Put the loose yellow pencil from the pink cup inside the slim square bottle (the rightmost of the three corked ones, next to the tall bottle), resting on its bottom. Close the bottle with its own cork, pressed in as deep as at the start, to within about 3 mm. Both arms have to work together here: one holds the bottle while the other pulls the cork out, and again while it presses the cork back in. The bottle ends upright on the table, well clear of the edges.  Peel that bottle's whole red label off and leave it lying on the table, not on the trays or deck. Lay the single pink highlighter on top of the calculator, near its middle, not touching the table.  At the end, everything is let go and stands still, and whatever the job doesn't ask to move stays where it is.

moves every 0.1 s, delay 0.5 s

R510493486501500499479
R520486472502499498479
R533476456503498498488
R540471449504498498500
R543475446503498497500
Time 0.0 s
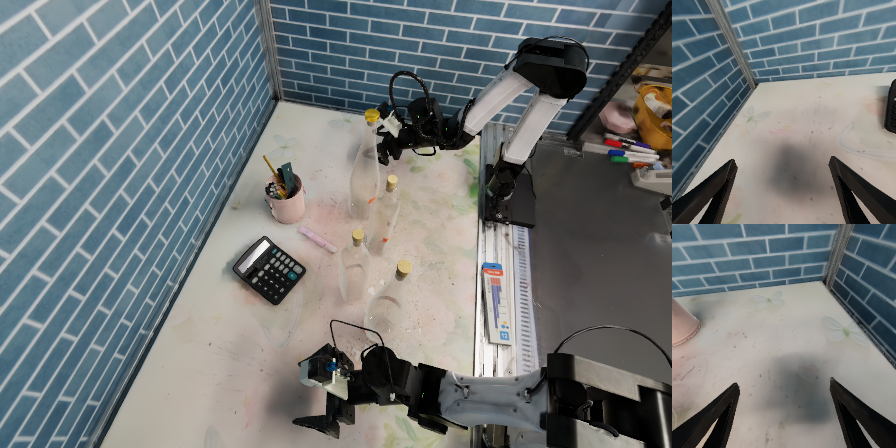C558 R523680433418549530535501594094 L480673266406534497503518598094

R544483445503497495500
R539488446501496493500
R534489447501496493500
R527481448501496495500
R521469448500496498500
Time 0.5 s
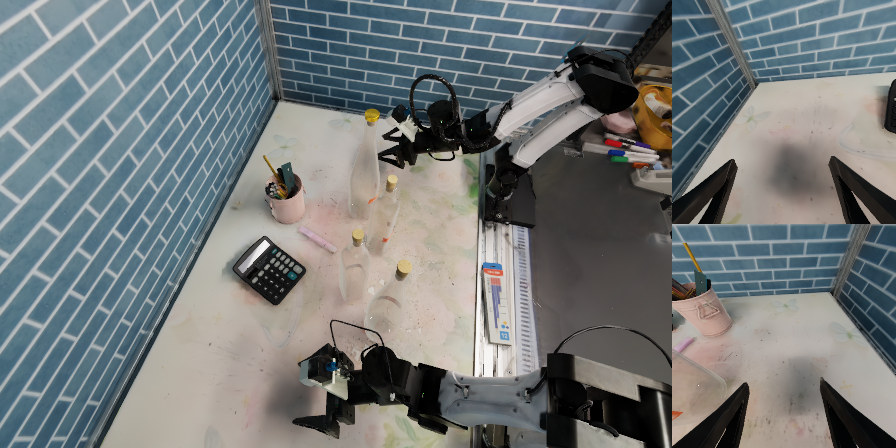C558 R531668418414544526528498596073 L480673266406534497503518598094

R520460451499496502500
R520457452499496504500
R521460454499497505500
R521461457499497505500
R517466468499500505500
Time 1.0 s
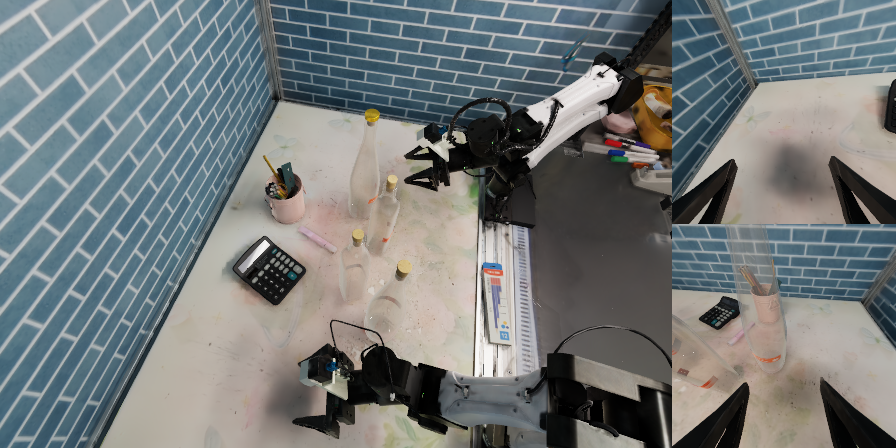C558 R542658388411544508507496600073 L480673266406534497503518598094

R513469478498502505500
R506479493498504504500
R502486502498505503500
R500489508498505503500
R500489506498504503500
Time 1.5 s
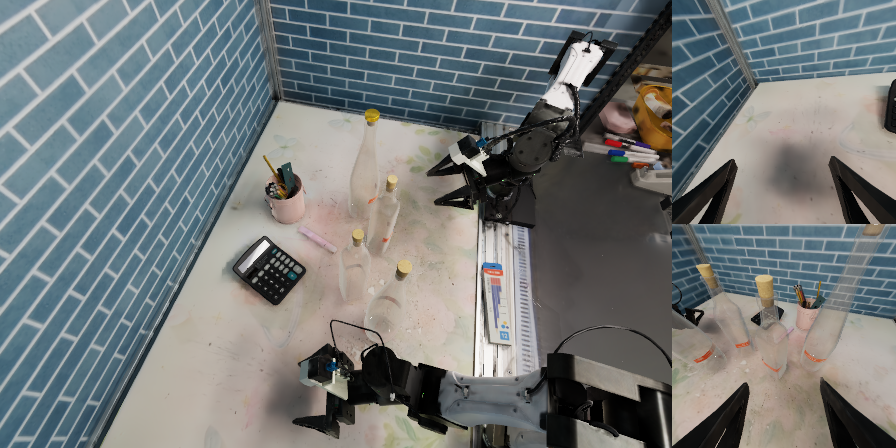C558 R550645364409541492490497599073 L480673266406534497503518598094

R500489505498503502500
R500490504498503502500
R500490503498502502500
R500493501
R500497501
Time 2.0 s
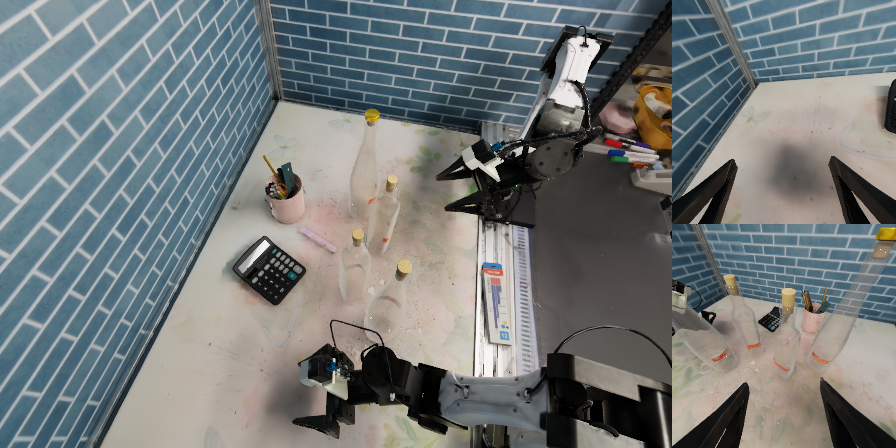C558 R553640358409540491489496599073 L480673266406534497503518598094

hold
hold
hold
R488502497500503492493
R476504495500506485493
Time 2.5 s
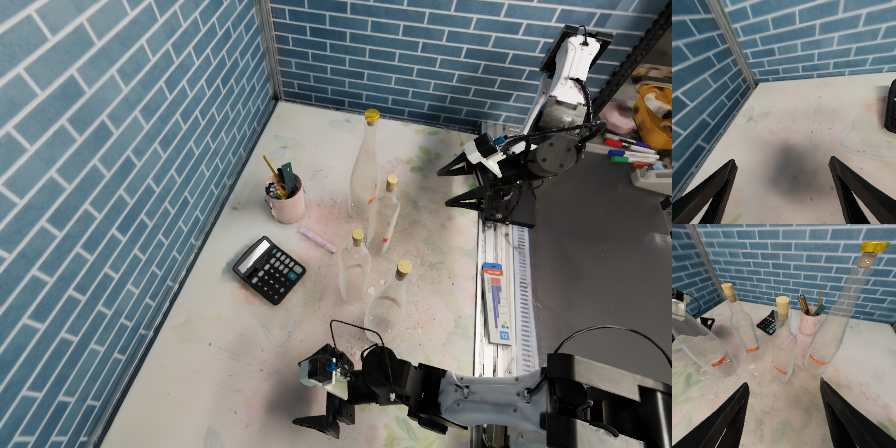C558 R553638359408538493491497600073 L480673266406534497503518598094

R463507493499509476500
R459519491500509470500
R464524493499506472500
R470523495499504476500
R475521498499501484500
R474519499499499490500
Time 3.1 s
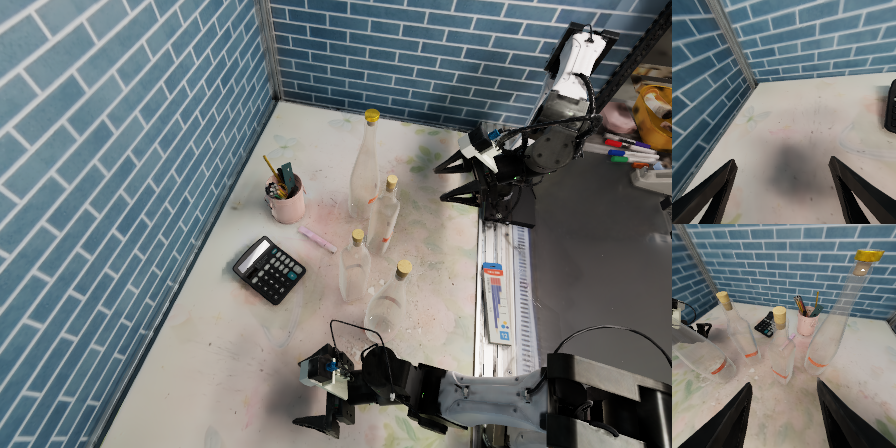C558 R548634358409542498498499600067 L480673266406534497503518598094

R476518500499497494500
R475513499499496497500
R481507495499496499477 L513491503501505498460
R488503493499496499477 L526482505501509496460
R493502493499496499487 L543471507502514495460
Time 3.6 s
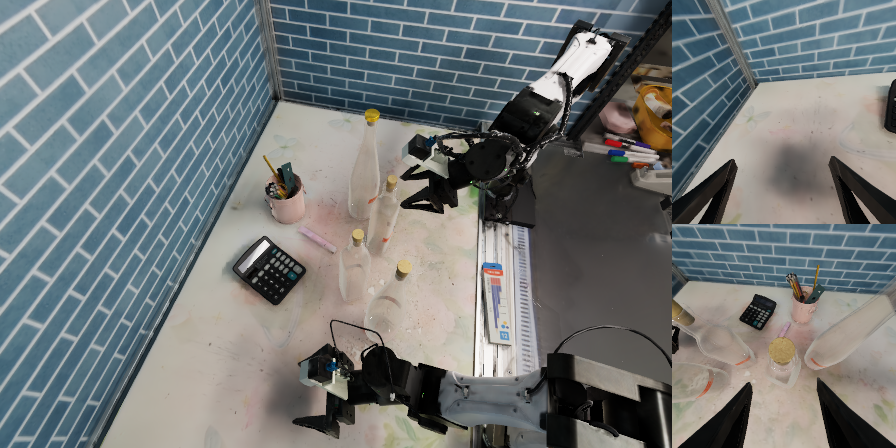C558 R532638357424564509510498600067 L480673266406534497503518598094

R495502495499497499500 L553468510502517494475
R496504496500497499500 L563479512500520490485
R496504497 L569491514498521486500
R496504497500498499460 L575501518496523484500
R497503498500499499460 L578502522496526485500
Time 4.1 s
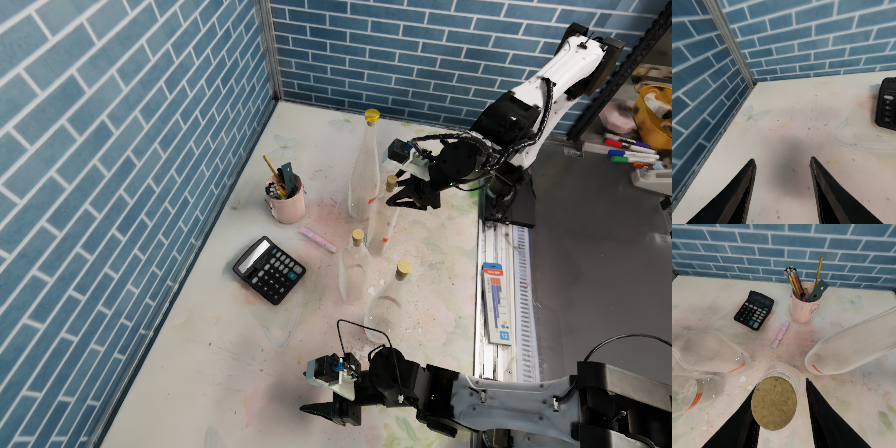C558 R526642358426567509510498599045 L483671266406535499505517598055

R499502499500499500469 L579498528497529487500
R499502499500500500469 L578497531499532488500
R498479499497501505469 L576504539500536488500
R496455498494502510490 L573507543502538489500
R507449498494497509490 L564512552504538490500
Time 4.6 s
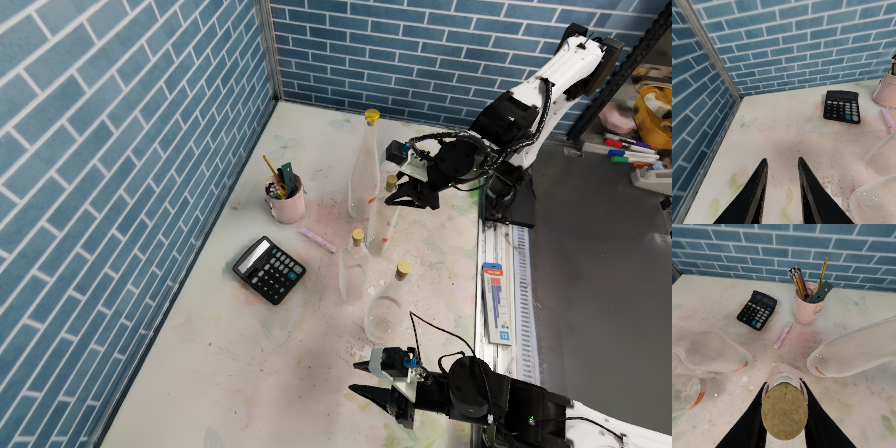C558 R525642357426567507508498600032 L504651270407530521525512596031

R517446498494493510490 L554512557506536492500
R526455500495484510490 L538516561508529495500
R533463499497475509490 L527522565508523496500
R530473497498468509490 L516520563510516499500
R523480493499464509490 L510510561513511503500
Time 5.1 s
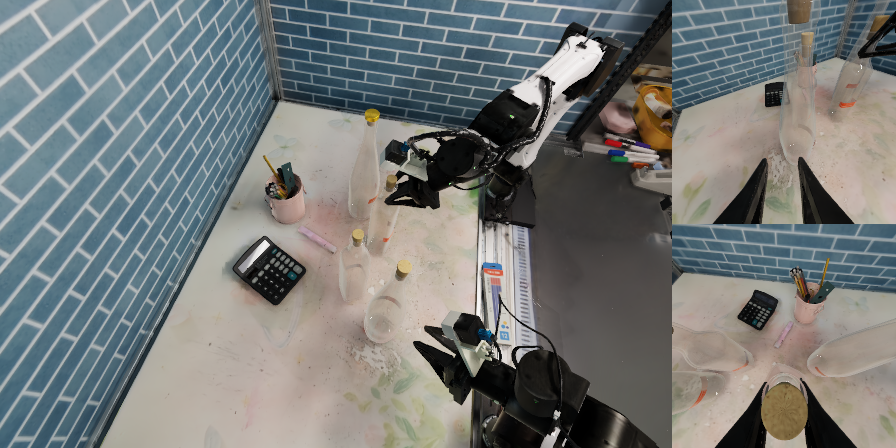C558 R525640356426567506506498600032 L536648288432537564570506571031

R517482490499462509490 L505500556517506506500
R515481487499460511490 L503494553520504507500
R517482484497463512490 L502490548521502507500
R519485483496468512490 L501488545522501507500
R518490484495476512490 L503485543523501507500
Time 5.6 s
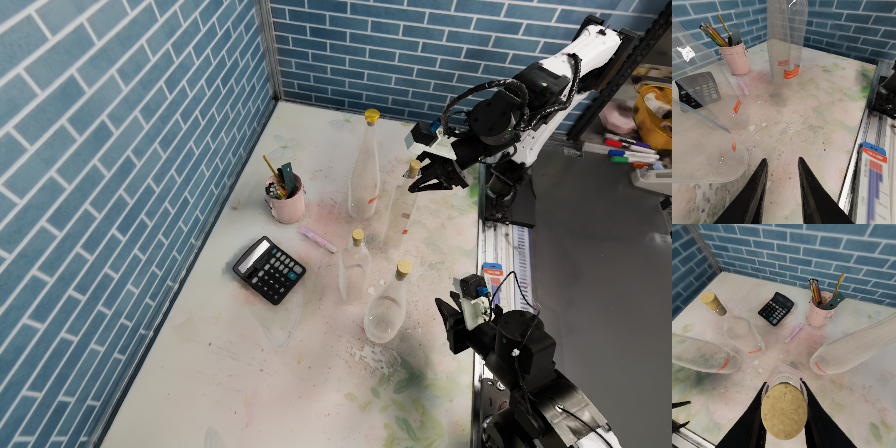C558 R535632357426566485482501598032 L553665311467547582592499538031

R514493485495484511490 L504483541523501506500
R510502491496490507490 L500477541523500505500
R507510495498495504490 L496472543521500504500
R508515499500497500490 L491466545519499504500
R512522502503498495490 L490465545517499503500
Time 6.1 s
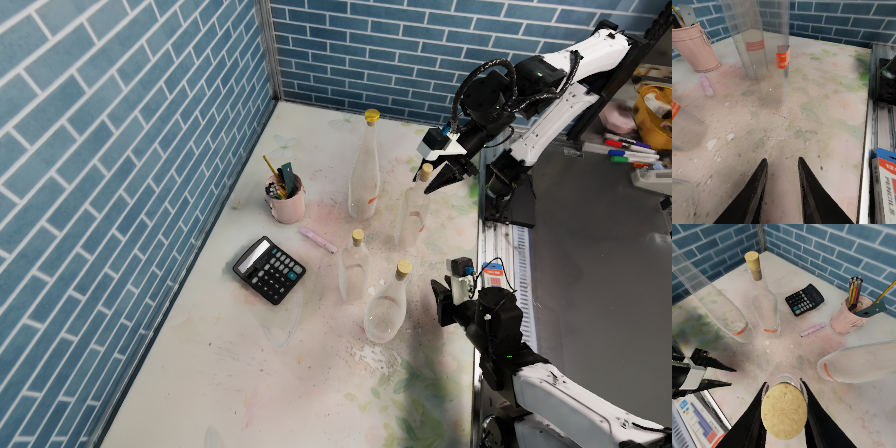C558 R541636358438568460446500584032 L557681327474546585596500529031

R511522503503499493490 L492473530512499502500
R510521503503499493490 L495483515507499501500
R510521503503499493490 L498490506505499501500
R510521502503499493490 L499491505504500501500
R511521502503499493490 L498491505504500501500
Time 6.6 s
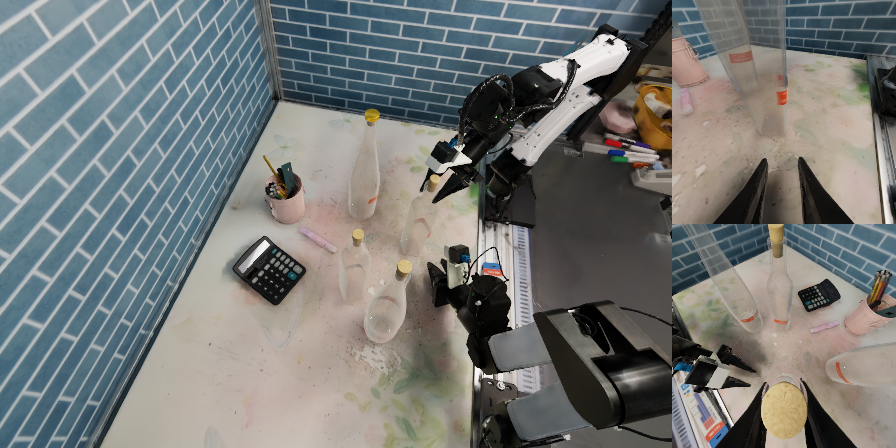C558 R545642357442568455439500579032 L557683340475535590596501527031

R511521502503499493490 L498492504504499501500
R510521503503499493490 L499492504503499501500
R509520503504500493490 L499494504
R509518503503500493490 L498496503
R509518503503500493490 L498498501
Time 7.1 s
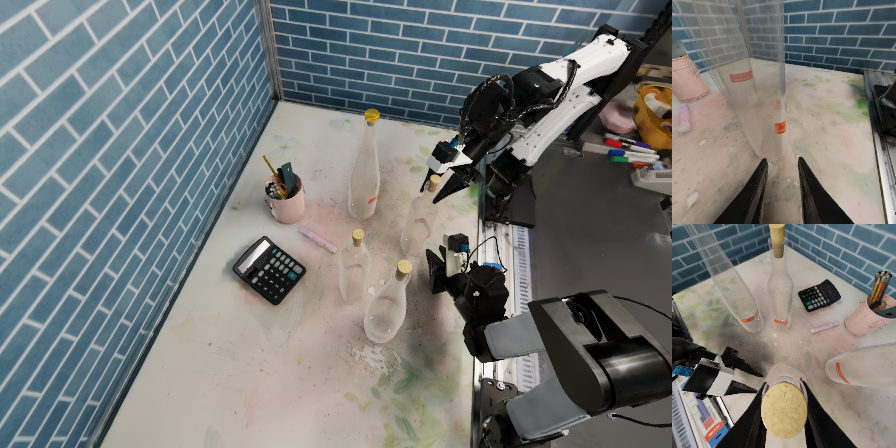C558 R546642357442568455438500579032 L556679345474530592596500527031

R509518503504500493490
R509518503504500493490
R509518503504500493490
R509518503504500493490 L497498506
R509517503503500493490 L494495514
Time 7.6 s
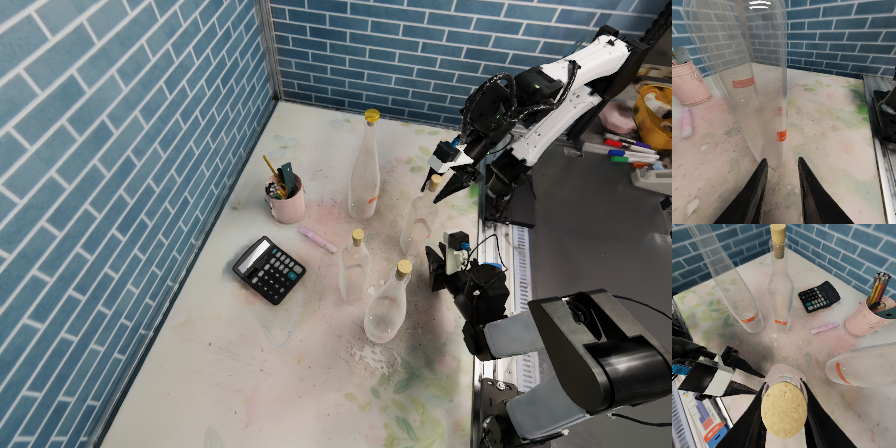C558 R546642357441567454438499579032 L556678346474527593596500528031

R509517504503500493490 L494495517
R509517504503500493490 L496501515
R509518503504500493490 L501509508496501499500
R509517503503500493490 L506512505495501499500
R509517503503500493490 L511509506496501499500
R510517502503499492490 L515506506497501499500
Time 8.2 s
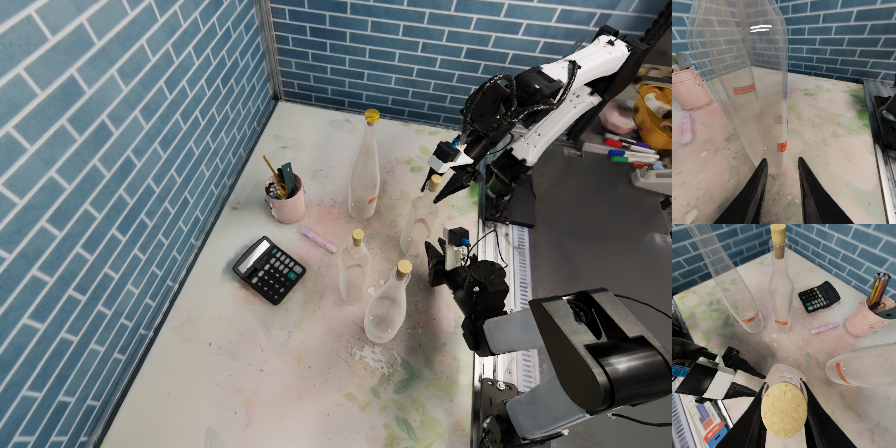C558 R546642357441567454438499579032 L555674349473524593596500528031

R509517502503499493490 L518506507497502499500
R509516502502499493490 L520504507
R509516502502499493490 L518503507
R509516501502499493490 L517504506
R509516501502499493490 L509507502498499499500
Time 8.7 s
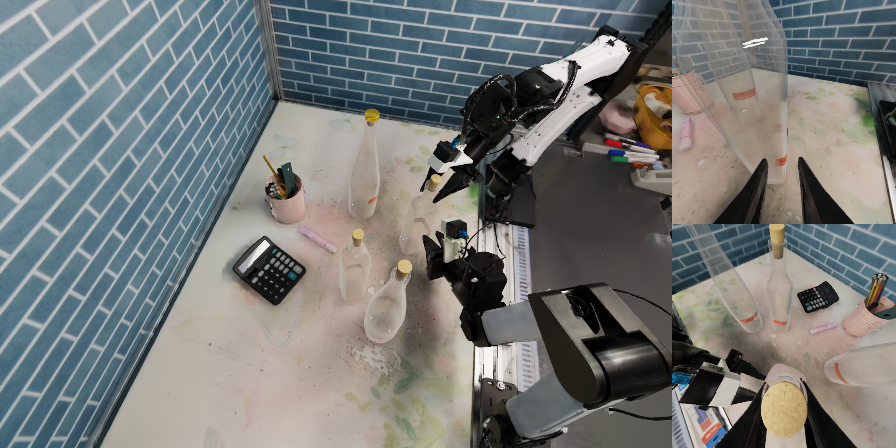C558 R546642357441567455438498579032 L554675352471525592595501530031

R509516502502499493490 L504508500497498499500
R509516502502499493490 L500507499497498499500
R509516502502499493490 L500505499
R509516502502499493490 L501505499
R509516502502499493490 L501505499
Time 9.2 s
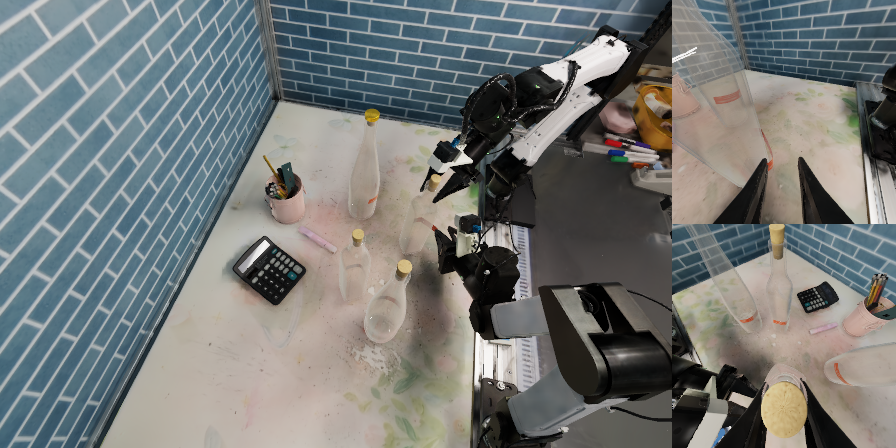C558 R546642357441567455438498579032 L562674355474524594596501526031

R509516502502499493490 L501505499
R509516502502499493490 L501503500
R509516502502499493490
R509516502502499493490
R509516502502499493490
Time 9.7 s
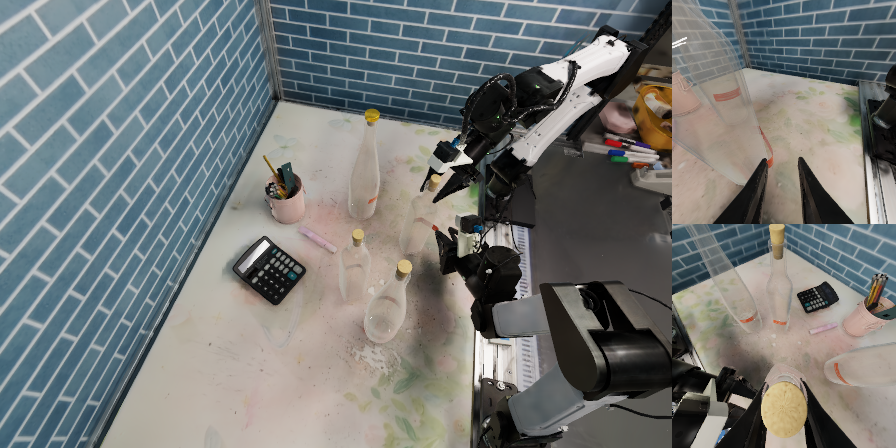C558 R546642357441566455438498579032 L562675355473525593596501528031

R509516502502499493490
R509516502502499493490 L497500503
R509516502502499493490 L494500505
R509516502502499493490 L492500508
R509516502502499493490 L493501510
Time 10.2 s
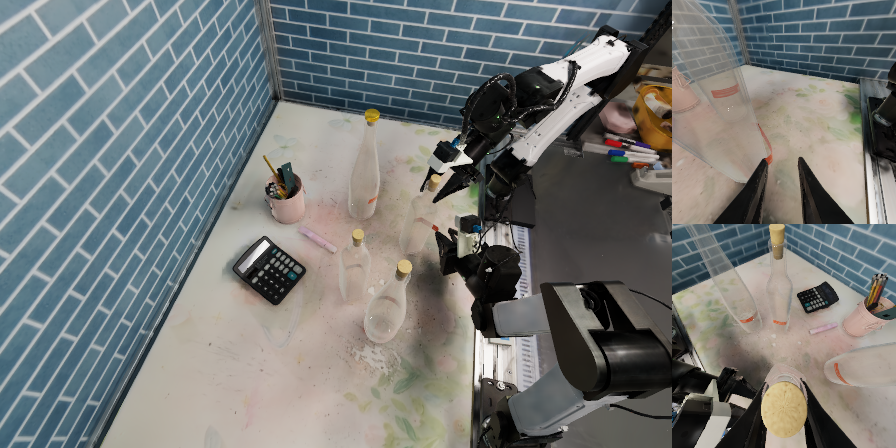C558 R546642357441566455438498579032 L562676355473527592596501528031

R509516502502499493490 L494502507499501500469
R509516502502499493490 L497502503499502500469
R509516502502499493490 L498503500499502500488
R509516502502499493490 L498504499
R509516502502499493490 L498503499
R509516502502499493490 L498503499
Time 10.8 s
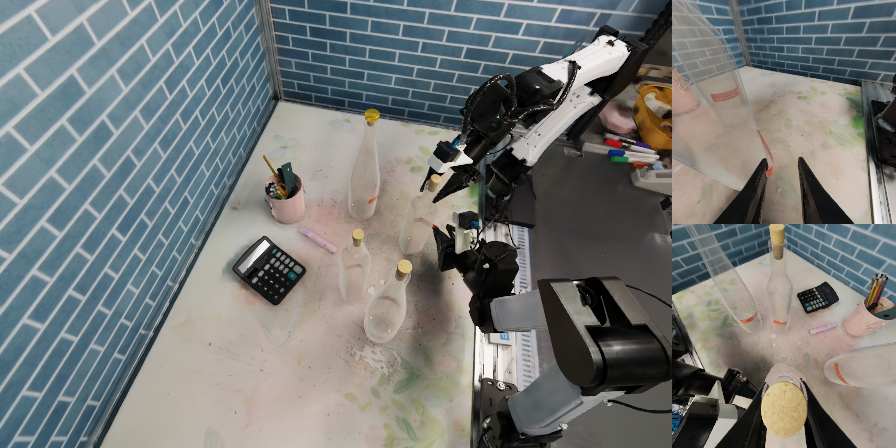C558 R546642357440566455438498579032 L561675358472526592596500529022

R509516502502499493490 L500503504
R509516502502499493490 L503503508
R509516502502499493490 L508503511
R509516502502499493490 L513504511
R509516502502499493490 L517502509
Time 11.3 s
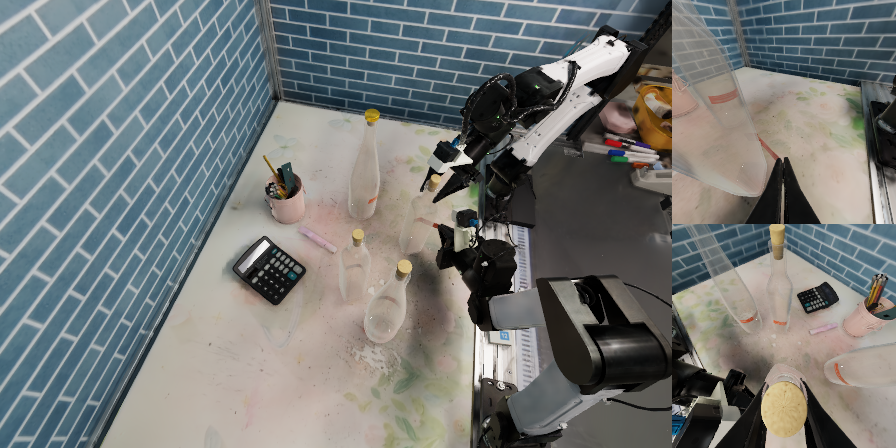C558 R546642357440566455438498579032 L561675359473526593596500528003

R509516502503499493490 L521499508
R509516502502499493490 L513498505
R509516502502499493490 L505498502501497500498
R509516502503499493490 L499499501500497500498
R509516502503499493490
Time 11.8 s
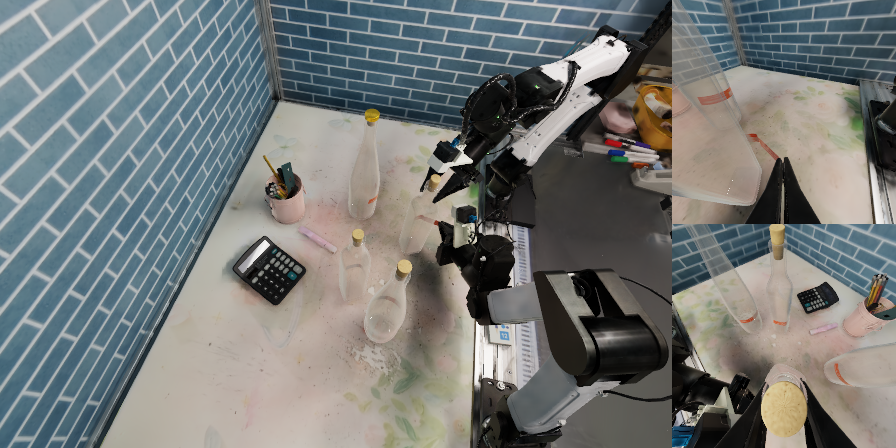C558 R546642357440566455438498579032 L562676361474527593596500527003

R509516502502499493490
R509516502502499493490 L500498501
R509516502503499493490 L500497500
R509516502503499493490 L500498500
R509516502502499493490
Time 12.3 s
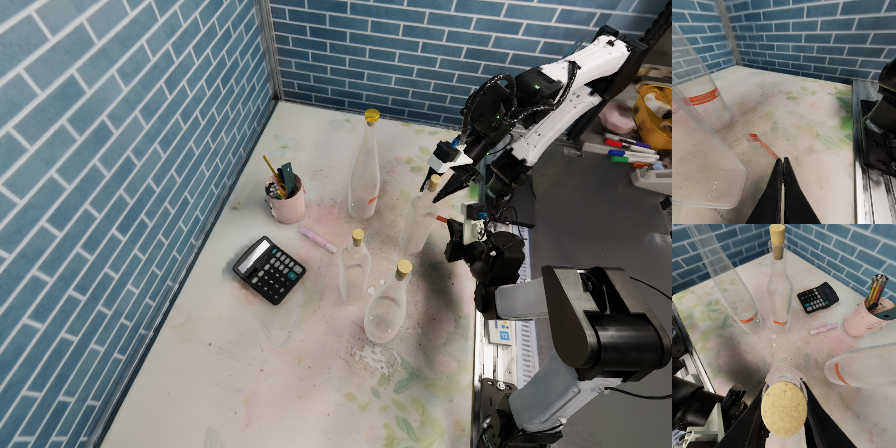C558 R546642357440566455438498579032 L568677363476528593597500525003

R509516502502499493490 L501498500
R509516502503499493490 L502499501
R509516502503499493490 L501499501
R509516502503499493490 L501499500
R509516502503499493490
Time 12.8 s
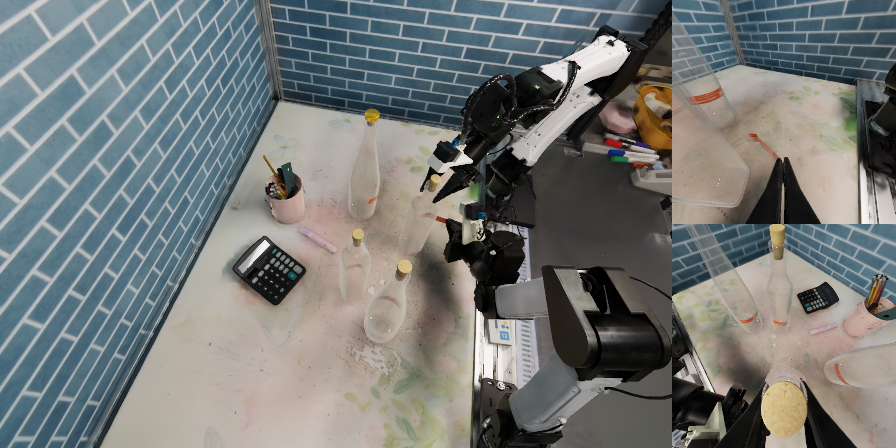C558 R546642357440566455438498579032 L567676363473528592596501528003

R509516502503499493490
R509516502503499493490 L503500496495506508499
R509516502503499493490 L506502491490512515499
R509516502503499493490 L508504486483519525499
R509516502502499493490 L510505482479525531499
R509516502503499493490 L507515478475528536499
R509516502503499493490 L504526475471530538499
R509516502503499493490 L503535474469531539499
R509516502503499493490 L503536473469532539499
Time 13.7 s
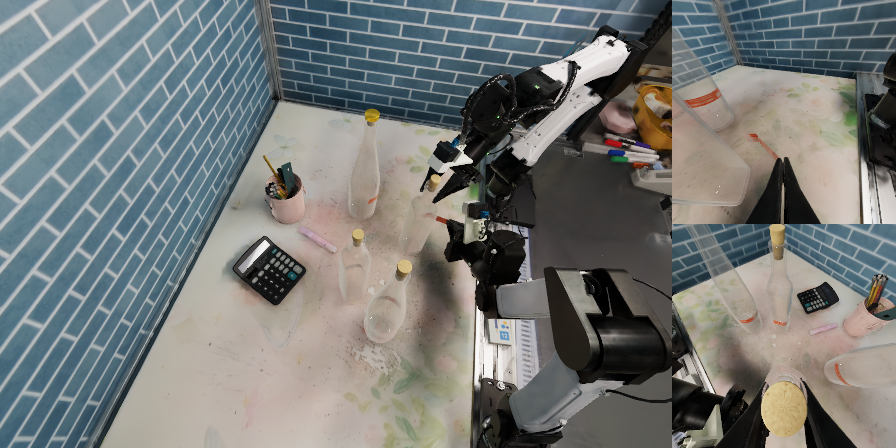C558 R546642357440566455438498579032 L568677363474530592597506525003

R509516502503500493490 L503530476471532538499
R509516502503499493490 L502524478473532537499
R509516502502499493490 L500520482478528531499
R509516502503499493490 L499518484481523526499
R509516502503499493490 L499519487487516517499
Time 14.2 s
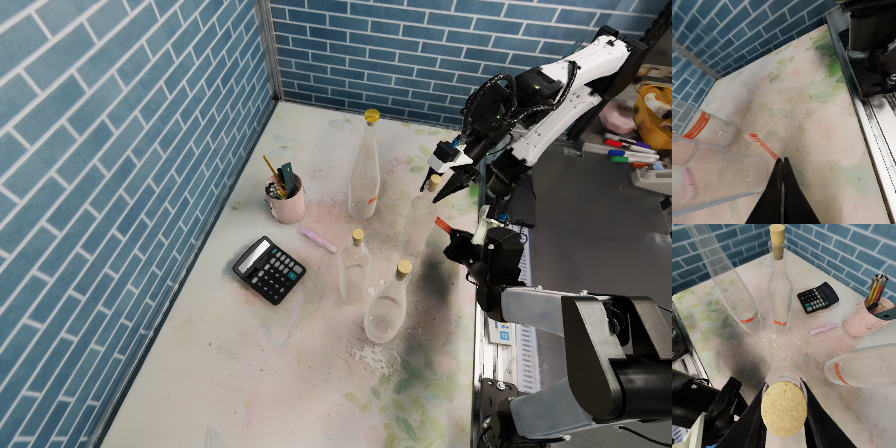C558 R546642357440566455438498579032 L570681356488550586586548484003

R509516502503499493490 L499519491492511510499
R509516502503500493490 L499515495495506506499
R509516502503500493490 L499511496497504503499
R509516502503500493490 L499505497499502501499
R509516502503499493490 L499503498
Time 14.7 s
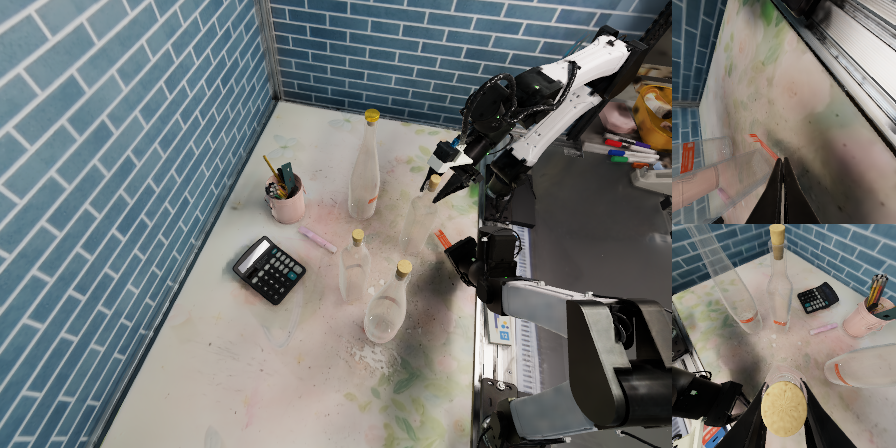C558 R546642357440566455438498579032 L570689350491569572552565445003

R509516502503500493490 L499503498
R509516502503500493490 L499503498
R509516502503499493490 L499504497
R509516502503499493490 L499504497
R509516502503499493490 L500504497
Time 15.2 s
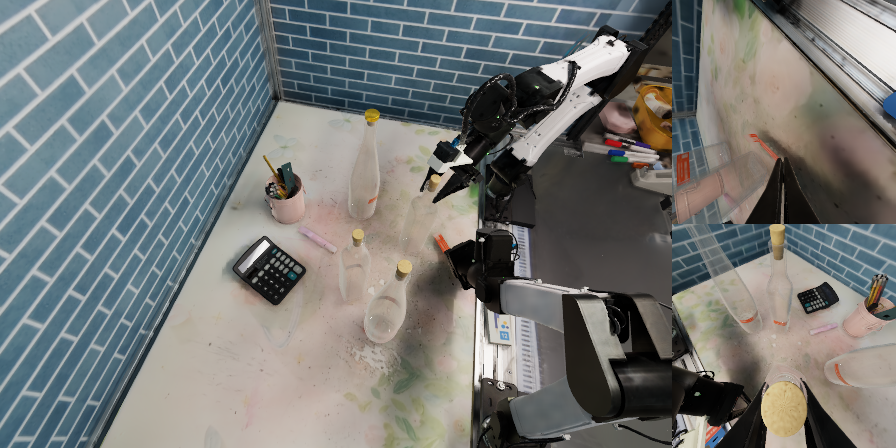C558 R546642357440566455438498579032 L570692348491572569544565438003

R509516502503499493490 L501502499
R509516502503499493490 L501501499
R509516502503499493490
R509516502503499493490
R509516502503499493490
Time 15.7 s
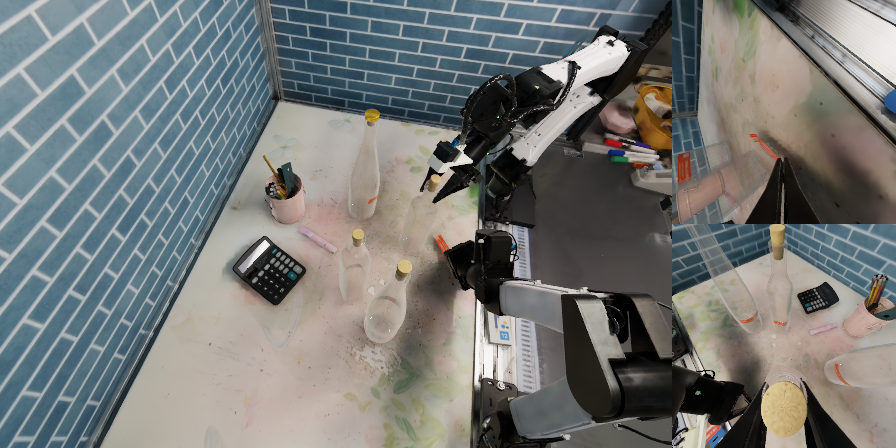C558 R546642357440566455438498579032 L569692348491572569544565438003

R509516502503499493490 L500500500499500500517
R509516502503500493490 L500500500500500500517
R509516502503500493490 L500500500500500500513
R509516502503500493490
R509516502503500493490
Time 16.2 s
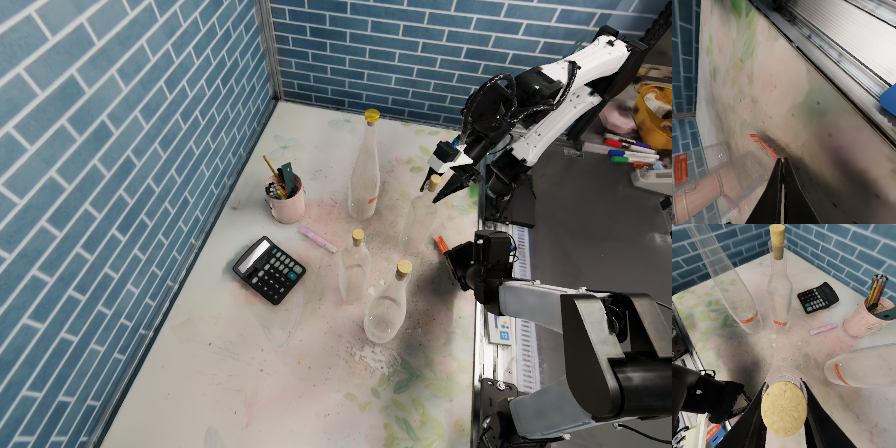C558 R546642357440566455438498579032 L570693348492572569544565438003

R509516502503499493490
R509516502503500493490 L501489493500500500507
R509516502503499493490 L502477487500500500507
R509516502503500493490 L500466482504497495500
R509516502503500493490 L498459482509495491500
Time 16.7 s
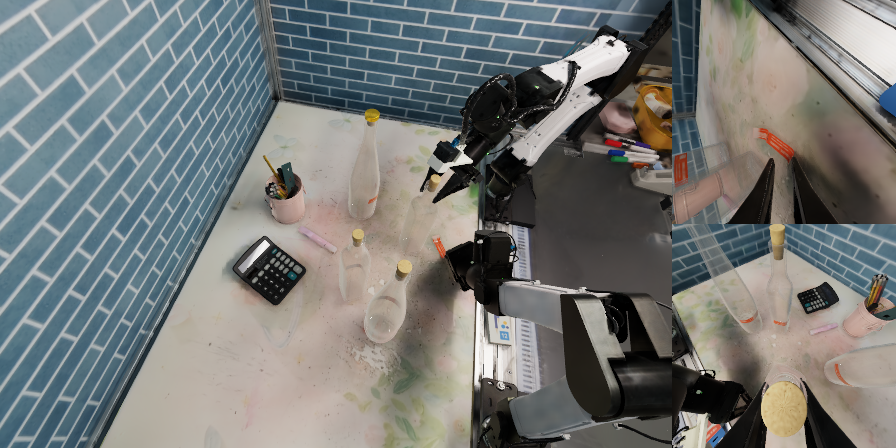C558 R546642357440566455438498579032 L570693348492572569544565437018

R509516502503500493490 L493463482516490482500
R509516502503499493490 L490468483521486474500
R509516502503500493490 L490466488527484468540
R509516502503499493490 L491457495532483466540
R509516502503500493490 L490448503537483465540
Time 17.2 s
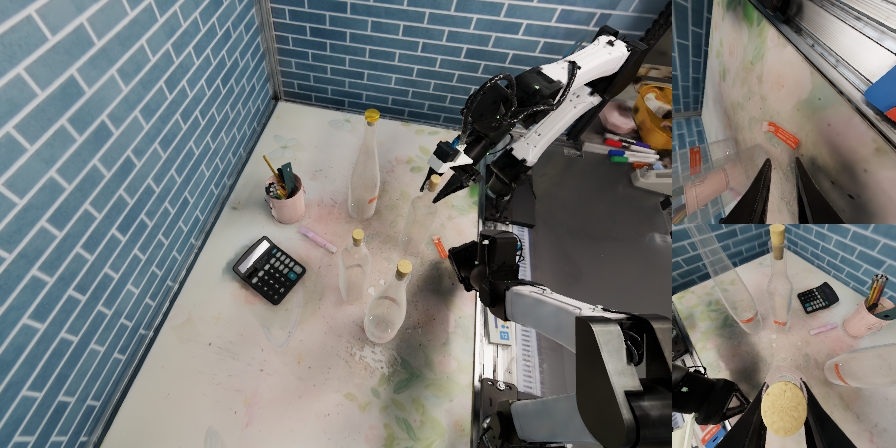C558 R546642357440566455438498579032 L570685345492570571545566440024

R509516502503499493490 L487443505540483464521
R509516502503500493490 L482443509541483464512
R509516502503499493490 L478443511542482464500
R509516502503500493490 L476443513541482465500
R509516502503500493490 L475443512541482467500
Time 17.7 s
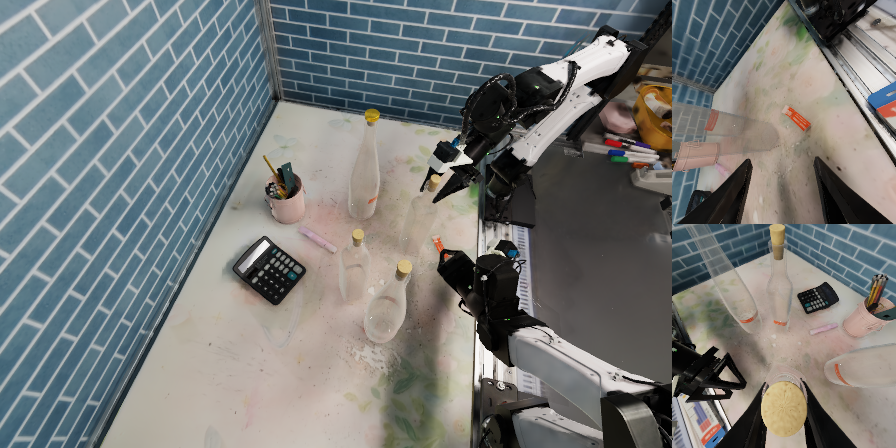C558 R546642357440566455438498579032 L564677337494552585573560468068

R509516502503500493490 L475445513537484473500
R509516502503500493490 L475450514533486478500
R509516502503500493490 L478457520525489485500
R509516502503499493490 L480461527519492491500
R509516502503499493490 L483467531514495496500
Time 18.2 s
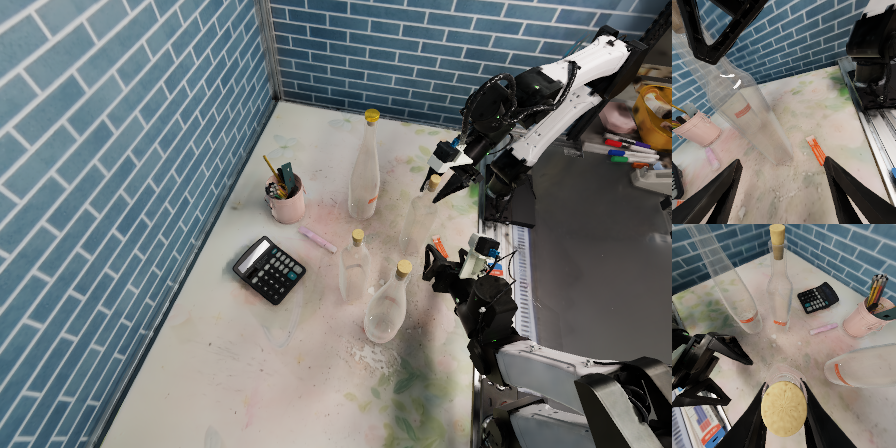C558 R546642357440566455438498579032 L558667339488523596595532504084

R509516502503500493490 L485477532509496498500
R505508501501499496490 L487486529506497499500
R500500500499499499490 L488489526504497499500
R500500500499499499527 L491491517503497499483
R502502499499499498527 L493492509503497499483
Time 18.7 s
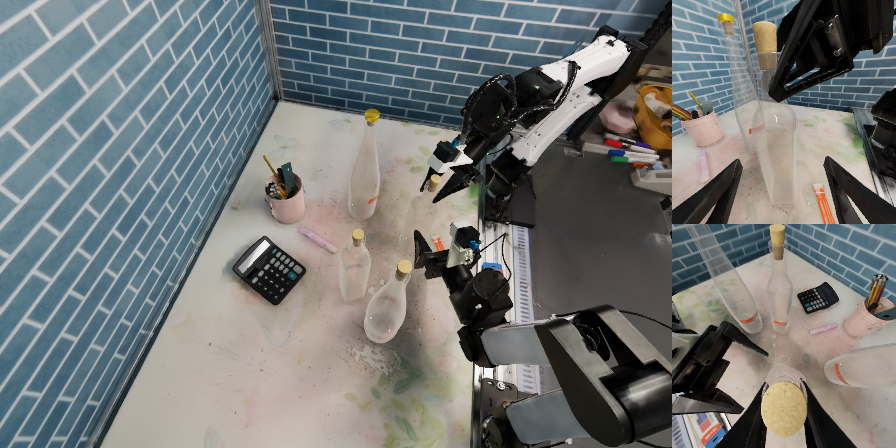C558 R546642357440566455438498579032 L551657347476501597597504524084

R502502499499499498524 L495495503502497499491
R498490498498500503500 L495496502501497499500
R495480498496500507500 L495495502502497499500
R494479497496500507500 L495495502502497499500
R494480498496500507500 L496495502
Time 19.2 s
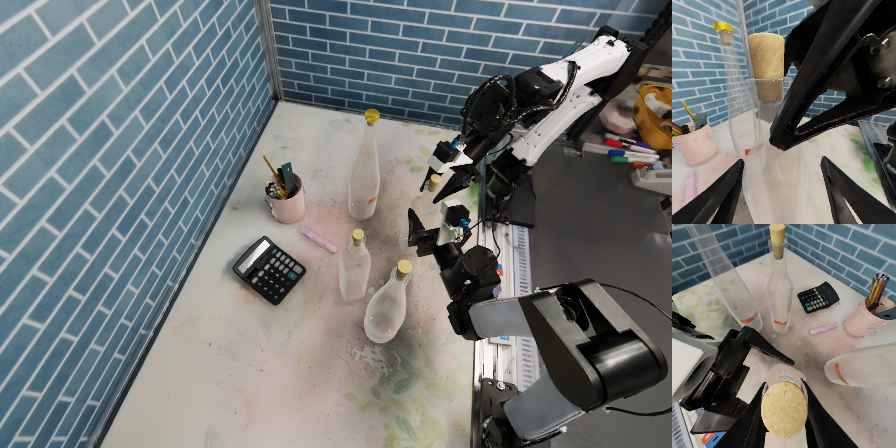C558 R546644357442568455438499578045 L548653358476494597597502525072

R495473499498500504500 L498496502
R496467501500500502500 L499498501
R498464503502500498500
R502472505505500494500
R505481507508500491500 L502500500500501500460
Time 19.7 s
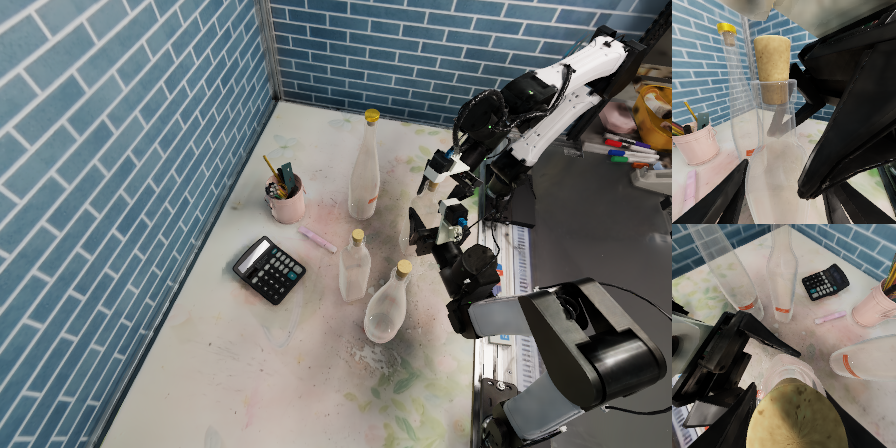C558 R548648357447572456437501578058 L547652359474494596596501526068

R508484509509500489500 L502499500500501500460
R508486510509500490500 L501499500500501500460
R508488510508500491500 L501499500500501500460
R507497509507500493500 L501499500500501500460
R505503508506500494500
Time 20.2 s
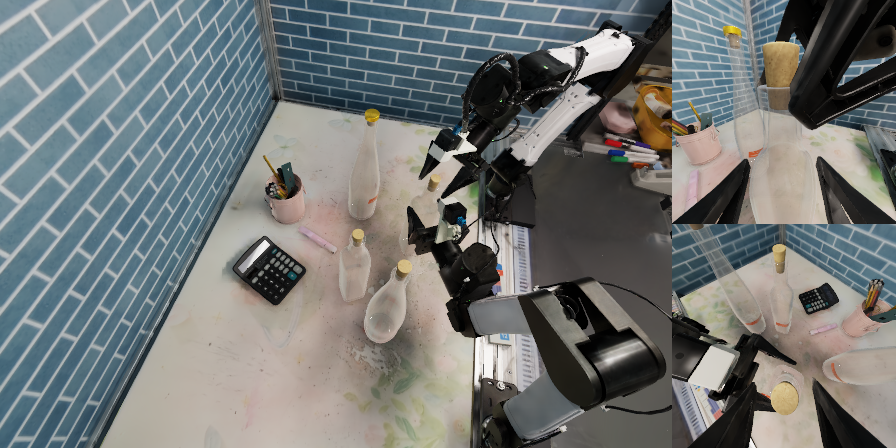C558 R546634357444569454438501578058 L546652359472493596596500528068

R504507506505500496500
R501505505504501497500
R499502503503501499500
R498501503
R498501502
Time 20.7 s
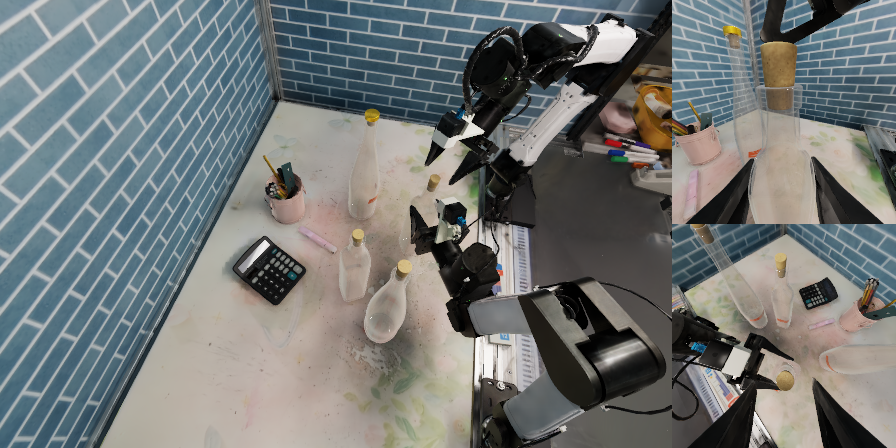C558 R547625358451576458437502578058 L546652359472493596596500528055

R499500502
hold
hold
hold
hold
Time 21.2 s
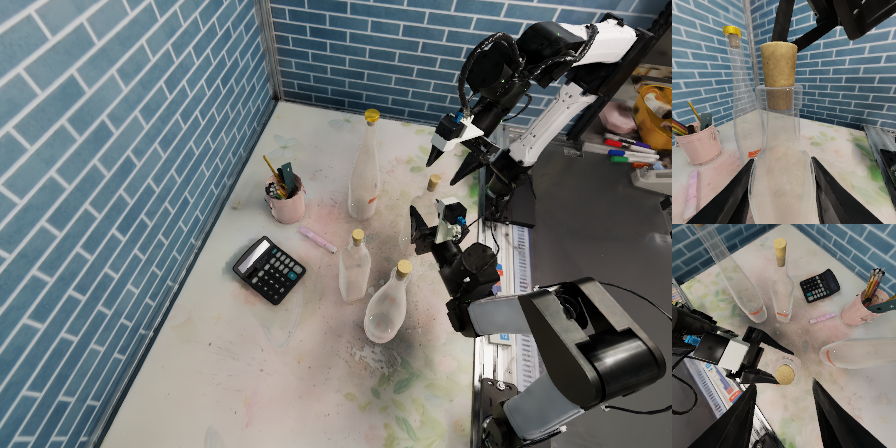C558 R548627359453579460437502578058 L546652359472493596596500528055

hold
R496503496500499500486 L500511500496500499490
R493506493500499500486 L500521499492500498490
R490508491500500500492 L500531498489500497490
R488507490 L500542497485500496490
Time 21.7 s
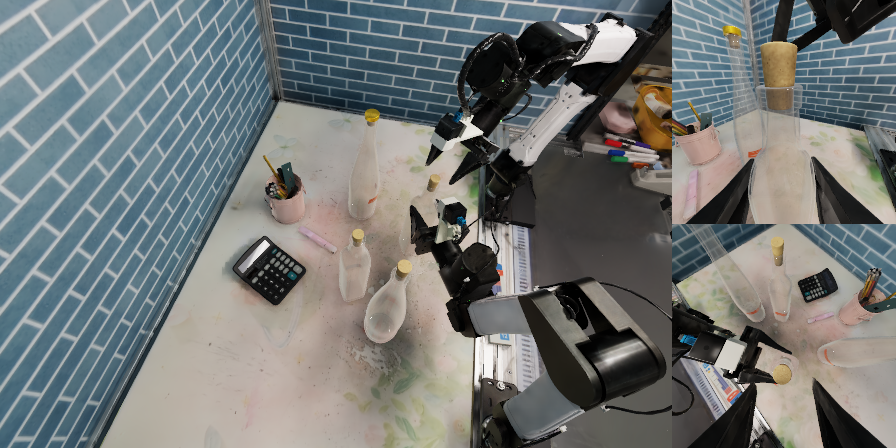C558 R548627360453579462438501578058 L546652359472493596596500528055

R492505492499500501487 L500541497485500496490
R495503493499500501487 L500541497485500496490
R498502496498500501492 L500540497485500496490
R499502496 L500540497486499496490
R499503497 L500539497486499496490
